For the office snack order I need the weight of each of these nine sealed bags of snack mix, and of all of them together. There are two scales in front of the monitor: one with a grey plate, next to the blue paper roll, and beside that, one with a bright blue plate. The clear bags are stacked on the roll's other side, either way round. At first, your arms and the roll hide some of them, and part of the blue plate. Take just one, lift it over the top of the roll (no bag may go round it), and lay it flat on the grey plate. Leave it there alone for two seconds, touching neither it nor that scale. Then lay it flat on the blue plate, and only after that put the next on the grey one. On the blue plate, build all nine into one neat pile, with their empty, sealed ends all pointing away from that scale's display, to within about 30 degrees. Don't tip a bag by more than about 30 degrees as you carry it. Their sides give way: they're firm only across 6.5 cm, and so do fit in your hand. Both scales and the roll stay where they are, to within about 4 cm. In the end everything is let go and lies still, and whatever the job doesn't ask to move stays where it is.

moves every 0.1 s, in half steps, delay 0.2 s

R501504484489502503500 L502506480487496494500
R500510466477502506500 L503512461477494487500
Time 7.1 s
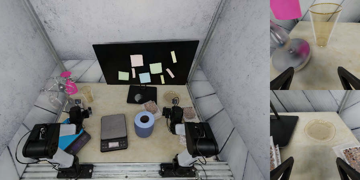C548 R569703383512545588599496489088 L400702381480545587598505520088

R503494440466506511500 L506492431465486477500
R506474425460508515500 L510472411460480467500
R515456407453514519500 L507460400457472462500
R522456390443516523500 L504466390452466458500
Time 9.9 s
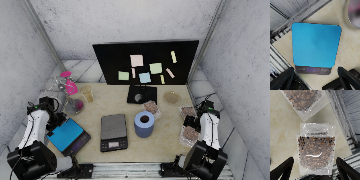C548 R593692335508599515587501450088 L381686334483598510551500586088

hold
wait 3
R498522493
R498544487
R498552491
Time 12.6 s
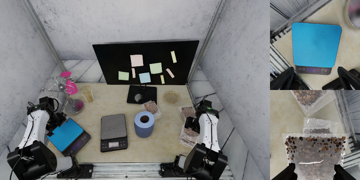C548 R588687334507599514592499460060 L381686334483598510551500586088

R374446496485412502490
R381462500485412502490
R383470507487412502490
R380476510491412503490
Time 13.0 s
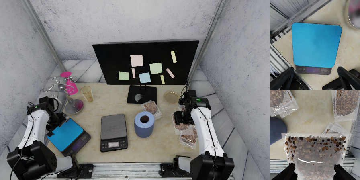C548 R568674338501599515600498506060 L381686334483598510551500586088

R377476513494410505490
R369478513496410505490
R364480516498410506490
R353486517498414508490
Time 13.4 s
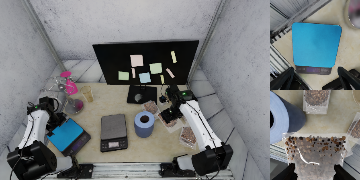C548 R548669341495599512586498551059 L381686334483598510551500586088

R347490517498418508490
R367496512496438505490
R391500507496456505490
R437502500497476503490
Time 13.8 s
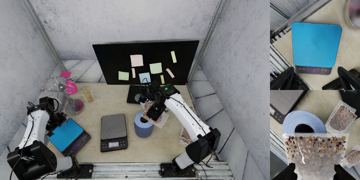C548 R525666344488599510556498583060 L381686334483598510551500586088

R469502499497488503490
R486502498495494503490
R488502498495494503490
R488502498495496503490
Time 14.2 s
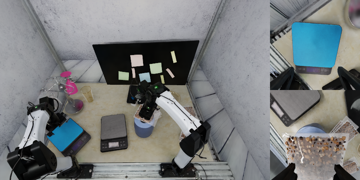C548 R516667345487599509544498590060 L381686334483598510551500586088

R488502498495496503490
R490504497495498503490
R493504496
R497502495
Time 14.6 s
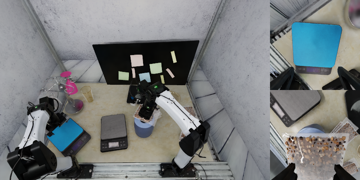C548 R515666346486599508543499590060 L381686334483598510551500586088

hold
hold
hold
hold
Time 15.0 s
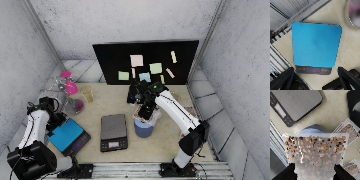C548 R515667345485599507543500590060 L381686334483598510551500586088

hold
R477500501501490498490
R454500501501482496490
R407500505503460497490
R378502510507442498490
R362504513513428500490
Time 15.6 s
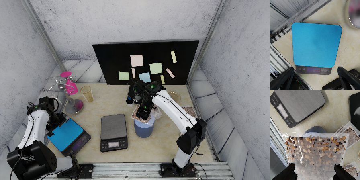C548 R509667345485599506537500593060 L381686334483598510551500586088

R362506513518418503490
R373508512519416506490
R380508510521414508490
R384518509522414511490
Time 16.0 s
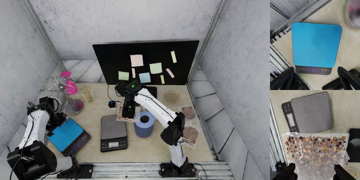C548 R485668347481598505501495600059 L381686334483598510551500586088

R385530507522412509490
R398558505518410503490
R408582506515410500490
R450620500504412487490
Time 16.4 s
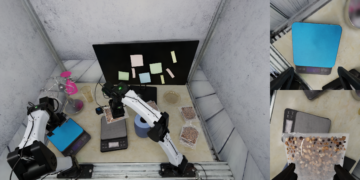C548 R469670349475597506464485592059 L381686334483598510551500586088

R482640497496414478490
R510644495488428476490
R522640496485440475490
R524610497485464481490
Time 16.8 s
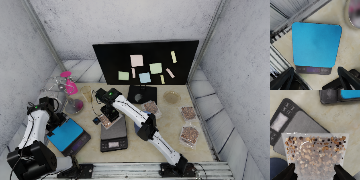C548 R457690349479598497425486565059 L381686334483598510551500586088

R515584500489482488490
R514550502492494493490
R509522505
R507510506
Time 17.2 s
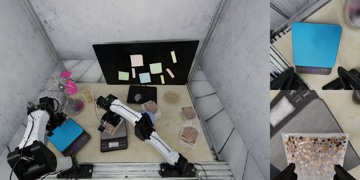C548 R459707347491599487413499549060 L381686334483598510551500586088

R507510506
R507510506
R507510506
R507510506
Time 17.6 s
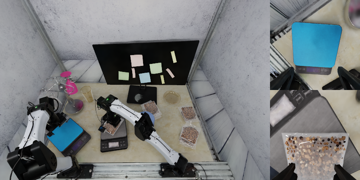C548 R460708347491599486412499548060 L381686334483598510551500586088

R507510506
R507510506
R505510504
R505510504
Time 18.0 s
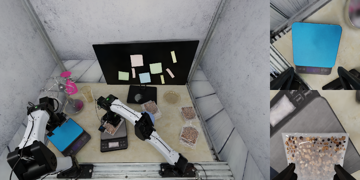C548 R460708347491598485412499548060 L381686334483598510551500586088

R505510504
R507510506501500498528
R505510504501500498528
R505510504501500498525
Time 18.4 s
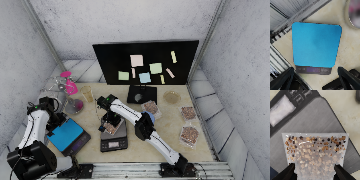C548 R460708347491598485412499548060 L381686334483598510551500586088

R510508501
R510508501
R510508501500500494500
R511484499501504496500
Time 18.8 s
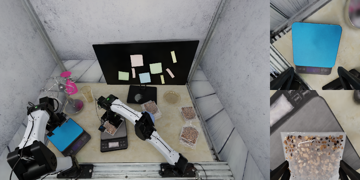C548 R459708348489598485413497548086 L381686334483598510551500586088

R513458500502508499500
R521414500504536501500
R529368500507564504500
R547348497507586504500
R562338494508596502500
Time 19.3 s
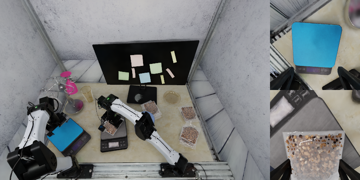C548 R460706348489598486416498554086 L381686334483598510551500586088

R578364492502600499500
R583396496499602496500
R592428494497602491500
R593438496497602491500
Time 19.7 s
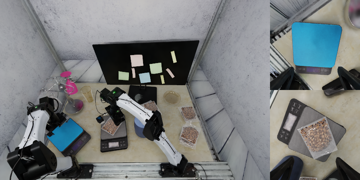C548 R467685347483598495445495584086 L381686334483598510551500586088

R593440495500602494500
R593440496501602498500
R597444496504600501500
R596448500507600504500
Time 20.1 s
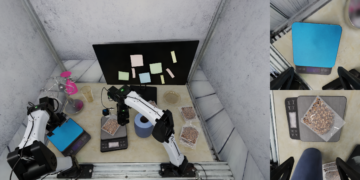C548 R481679345488599497490502599086 L381686334483598510551500586088

R605456498508598507500
R611460498510596509500
R631466493510588507500 L526500504498508499500
R647468492510582507500 L553500505497516497500
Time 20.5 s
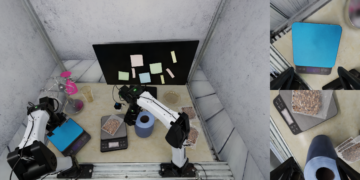C548 R496675343490599500530503595086 L381686334483598510551500586088

R660476489509580505500 L600500515495542496500
R665482487506580500500 L634500519493562496500
R660490487505582497500 L644496520495576496500
R652498487504586495500 L639496518497582495500
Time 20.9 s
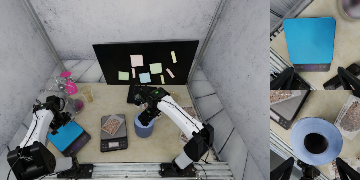C548 R523673340490599506572503570086 L391687336486598510564502577088

R646506485504586495500 L630496518498584493500
R641508484504586493500 L628496519500588494500
R638510487508586494500 L628498526502590492500
R636512493511586493500 L630496533505592491500
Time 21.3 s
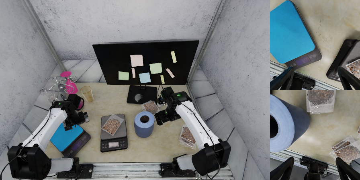C548 R545674339493599508593504536086 L410687339490599512588503548088

R641522496515586492500 L637494539509592490500
R646530500517584491500 L644494543513592491500
R644548499518578489500 L656500543516588490500
R641560503519572487500 L665506543516584490500
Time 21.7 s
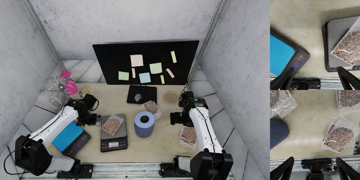C548 R571680335499600510599502483086 L432689342498599512600502497088

R600564501514552489500 L636516534511564491500
R565558501509534490500 L605522525509544492500
R533530508507516492500 L562512516507524492500
R521508513507508492500 L538498513507512492500
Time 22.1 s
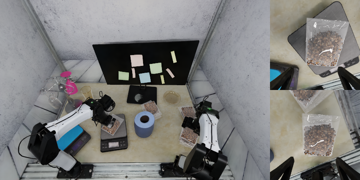C548 R589692331505599511586502448086 L453694345504599514591502458088

R518492516507506492500 L526488512507506492500
R516490511507506492500 L521488508504506493500
R512492508504506493500 L519490506504506493500
R511492503502506494500 L519490506504506493500
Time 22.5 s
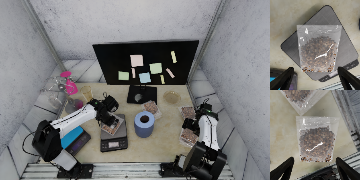C548 R591696332506599512584502446086 L457695347506599515588502453088

R508492502502504494500 L519490506502504492500
R508492502 L513490504502502494500
R506494502 L510492503
R503494503 L504498499
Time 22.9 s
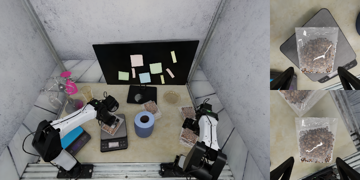C548 R592696332507599512583501445086 L458695347508598516588501452088

R503494503
R501494502
R501494502
R501494502
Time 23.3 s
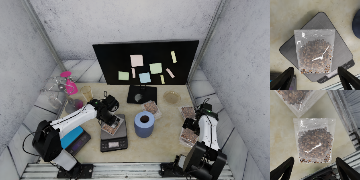C548 R592695332508599512583500444086 L459694347509598517587500451088

R501494502
R499496502
hold
hold
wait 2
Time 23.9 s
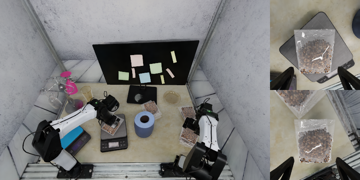C548 R592695332509599513583500444086 L460694347509598517587500451088

R501530502 L499530502
R501560502 L499560502
R500580500 L500578500
R498584499 L498582499
R503558505 L503552505
R504534507 L504528507
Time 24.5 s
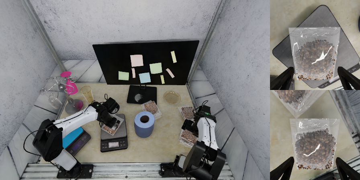C548 R592702332509599513583500444086 L459701347509598516587500451088

R503518505 L504512507
R498518499 L501510502
R495518494 L497512497
R496518493494500505500 L495512496
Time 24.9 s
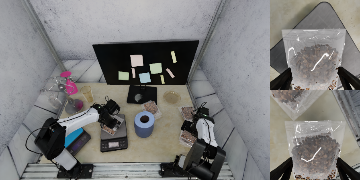C548 R593705334510598515583500444086 L460705348510598518587500451088

R495516490494500505460 L495512494497500503460
R496512493497500503460 L495510496498500501460
R497506495498500501460 L497506497498500501460
R497506497498500501460 L497504497498500501460
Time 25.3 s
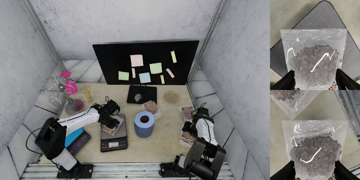C548 R593707333509599514583500444064 L460706348510598517587500451064

R497504495498500501460 L499504498498500501460
R497504497499500502460 L497504497499500502460
R492480485494500505490 L493492494498498501490
R487456475489500507490 L490478491495498503490
